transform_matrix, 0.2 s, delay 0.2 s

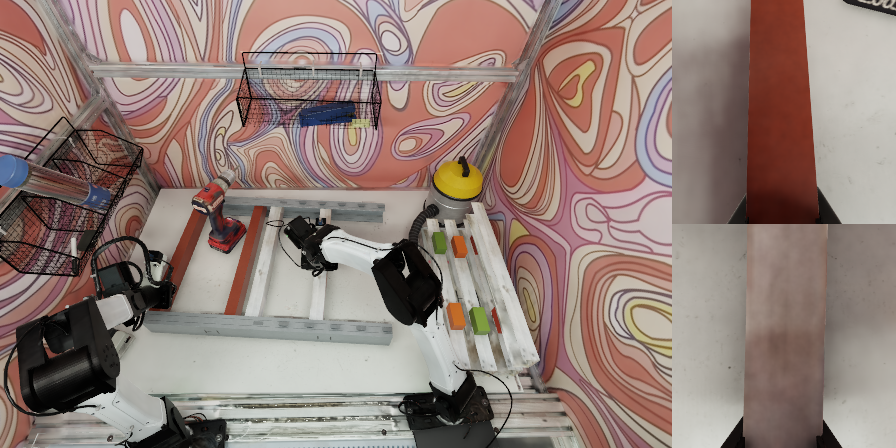R 417 -46 41, 43 -8 -90, -15 -99 2, 34. L 379 394 35, 65 -11 -75, -17 -99 0, 30. Camera -118 -16 872, 63 -8 -77, -12 -99 1
right matrix: 0.892 -0.146 0.427 0.417 -0.123 -0.989 -0.081 -0.046 0.435 0.019 -0.900 0.041; gripper: 0.034
left matrix: 0.743 -0.165 0.649 0.379 -0.126 -0.986 -0.108 0.394 0.658 -0.001 -0.753 0.035; gripper: 0.030

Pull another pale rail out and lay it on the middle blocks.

right matrix: 0.885 -0.149 0.441 0.419 -0.127 -0.989 -0.081 -0.046 0.448 0.016 -0.894 0.045; gripper: 0.000
left matrix: 0.786 -0.134 0.603 0.363 -0.106 -0.991 -0.082 0.397 0.609 0.001 -0.793 0.024; gripper: 0.000
